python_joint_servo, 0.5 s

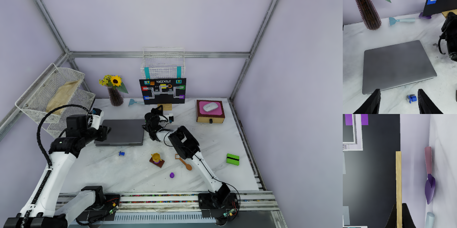R joints 43 147 102 45 63 88, 545 1 121, 94 -34 -1, -3 -3 -100, 4. L joints 1 56 58 -44 9 9, 298 281 235, 73 -16 -67, -21 -98 0, 48. Camera -130 -54 881, 63 -1 -78, -1 -100 1
right.servo_j([0.754, 2.560, 1.773, 0.784, 1.093, 1.543])
right.gripper.move(0.004)
left.servo_j([0.023, 0.986, 1.004, -0.760, 0.164, 0.158])
left.gripper.move(0.048)

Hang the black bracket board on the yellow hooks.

right.servo_j([0.748, 2.585, 1.817, 0.751, 1.090, 1.559])
right.gripper.move(0.000)
